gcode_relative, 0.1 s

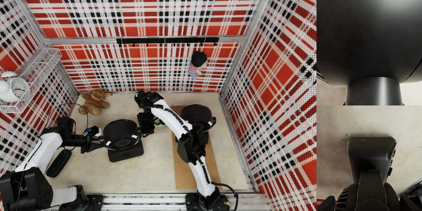R 318 13 171, -9 31 -95, -96 -27 0, 75. L 251 224 164, 22 -74 -64, -96 -27 -1, 35. Camera -109 -80 902, 63 1 -77, 0 -100 -1

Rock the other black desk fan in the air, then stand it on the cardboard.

T1 G91 G1 X-0.3 Y-0.1 Z-0.1 A0.0 B0.0 C0.0 S75.1
T2 G91 G1 X0.0 Y0.0 Z0.0 A0.0 B0.0 C0.0 S0.0
